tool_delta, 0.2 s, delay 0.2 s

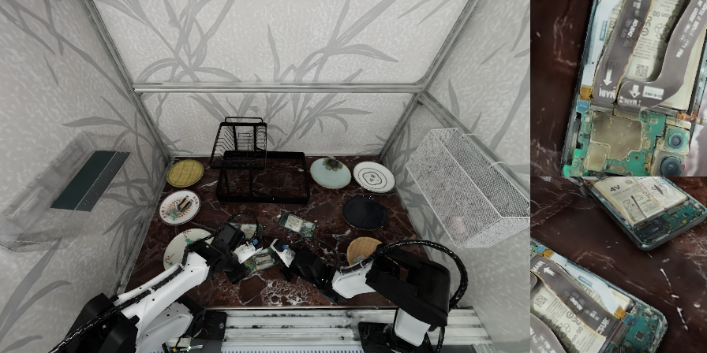R 39 776 261, -68 51 52, 61 0 79, 0. L -82 759 225, 31 93 19, 54 -1 -84, 72. Camera 795, 0 77 64, 100 0 0

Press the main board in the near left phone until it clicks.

R494500500500497500500 L514504503507470463428
